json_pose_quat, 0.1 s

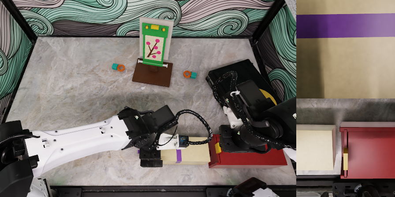R 147 -243 178, 8 1 -100, 1 -100 -1, 34. L 157 -43 65, -1 -30 -96, -100 3 0, 94. Camera 11 -5 708, 47 -1 -88, 0 -100 1
{"right": {"position": [0.147, -0.243, 0.178], "rotation": [0.003, -0.999, -0.004, -0.042], "gripper": 0.034}, "left": {"position": [0.157, -0.043, 0.065], "rotation": [0.108, 0.689, -0.709, 0.104], "gripper": 0.094}}

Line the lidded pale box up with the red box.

{"left": {"position": [0.157, -0.049, 0.046], "rotation": [0.109, 0.689, -0.708, 0.109], "gripper": 0.095}}
